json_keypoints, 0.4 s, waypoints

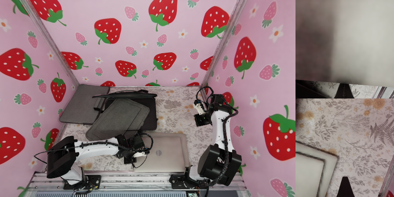R 296 -379 170, 32 17 -93, 26 -96 -8, 0. L 124 24 24, -1 -11 -99, -99 -13 2, 0. Camera -92 -88 879, 63 1 -78, 0 -100 -2
{"right": {"points": [257.7, -399.2, 282.2, 293.6, -369.7, 171.1, 298.7, -388.9, 169.4]}, "left": {"points": [125.0, 36.4, 143.7, 113.9, 22.2, 24.6, 133.7, 24.9, 24.2]}}

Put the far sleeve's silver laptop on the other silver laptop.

{"right": {"points": [257.7, -399.0, 282.2, 293.5, -369.5, 171.0, 298.6, -388.8, 169.3]}, "left": {"points": [133.9, 14.0, 147.4, 126.0, -5.8, 28.9, 145.9, -3.1, 28.8]}}
